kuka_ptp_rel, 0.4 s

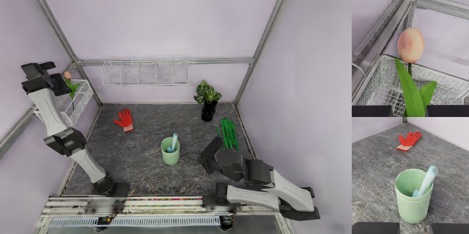R joints 76 31 60 -59 22 12, 93 -161 254, 56 69 -47, 78 -63 1, 4. L joints 39 110 140 -64 20 4, 395 555 359, 81 23 -53, 35 -93 13, 4. Camera -180 -79 875, 64 5 -77, 7 -100 -1

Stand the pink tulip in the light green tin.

R: GRIP(4.3)
L: PTP_REL {A1 1.24, A2 -2.20, A3 0.14, A4 6.14, A5 2.64, A6 -2.52}
L: GRIP(0.0)
